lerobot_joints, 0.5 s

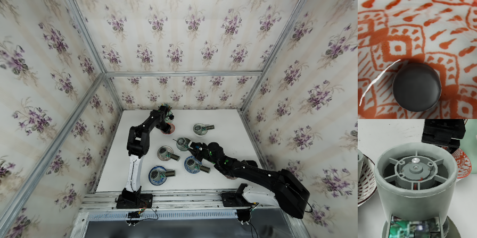R joints 42 71 30 19 -5 -23, 262 -30 171, 61 70 -37, 79 -51 34, 36. L joints -17 133 112 -57 5 21, 471 147 55, 17 -14 -98, -62 -78 1, 46. Camera -122 58 896, 65 -2 -76, -2 -100 1
{"right_j1.pos": 42.5, "right_j2.pos": 71.3, "right_j3.pos": 29.6, "right_j4.pos": 19.2, "right_j5.pos": -4.8, "right_j6.pos": -22.8, "right_grip.pos": 40, "left_j1.pos": -16.9, "left_j2.pos": 133.0, "left_j3.pos": 111.7, "left_j4.pos": -57.3, "left_j5.pos": 5.4, "left_j6.pos": 21.3, "left_grip.pos": 51}

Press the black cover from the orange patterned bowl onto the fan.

{"right_j1.pos": 42.5, "right_j2.pos": 71.3, "right_j3.pos": 29.6, "right_j4.pos": 19.2, "right_j5.pos": -4.8, "right_j6.pos": -22.8, "right_grip.pos": 0, "left_j1.pos": -17.4, "left_j2.pos": 135.5, "left_j3.pos": 110.9, "left_j4.pos": -50.4, "left_j5.pos": 6.7, "left_j6.pos": 21.0, "left_grip.pos": 52}
